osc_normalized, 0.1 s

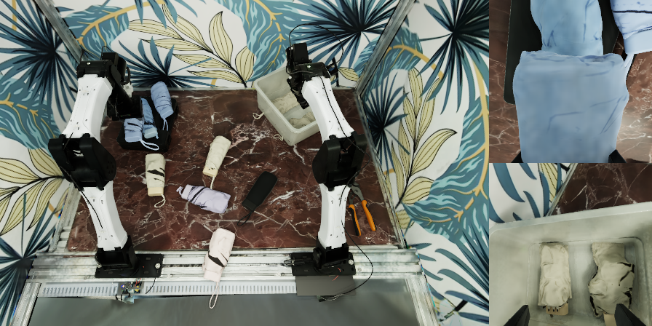R 543 -273 202, 53 -32 -79, -81 -48 -34, 70. L 457 323 162, 14 2 -99, 16 -99 0, 48. Camera -98 -43 881, 47 -2 -88, -1 -100 1

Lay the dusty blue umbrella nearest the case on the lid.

[0.000, 0.000, 0.000, 0.000, 0.000, 0.000, -0.48, 0.029, 0.074, -0.084, 0.002, 0.011, 0.077, 0.87]
